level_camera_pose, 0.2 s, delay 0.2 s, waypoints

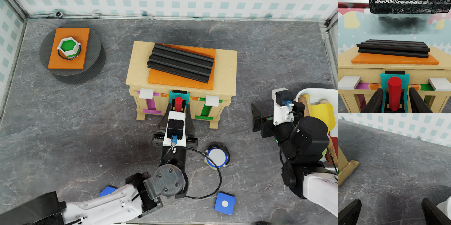R 289 650 252, -10 42 90, 97 -16 18, 88. L 19 537 195, 11 -1 99, 99 -1 -11, 36. Camera 729, -1 94 33, 100 1 0
R572662313490542590597484518088 L505634299511499599599499489036

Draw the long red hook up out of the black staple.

L505635302513500599599500487035
